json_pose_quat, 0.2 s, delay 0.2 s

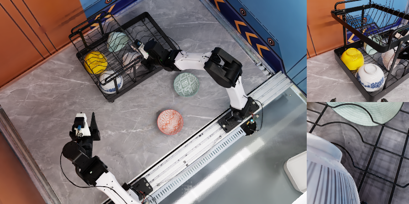R 481 -109 56, 66 23 -72, 34 -94 1, 10. L 327 247 271, 80 -57 -22, -58 -82 1, 41. Camera -53 215 1426, 23 -17 -96, -60 -80 0
{"right": {"position": [0.481, -0.109, 0.056], "rotation": [0.059, -0.912, -0.165, -0.371], "gripper": 0.010}, "left": {"position": [0.327, 0.247, 0.271], "rotation": [0.193, 0.745, -0.234, 0.595], "gripper": 0.041}}

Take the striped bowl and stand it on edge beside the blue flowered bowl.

{"right": {"position": [0.481, -0.109, 0.058], "rotation": [0.064, -0.911, -0.168, -0.372], "gripper": 0.025}, "left": {"position": [0.331, 0.217, 0.245], "rotation": [0.178, 0.805, -0.193, 0.533]}}
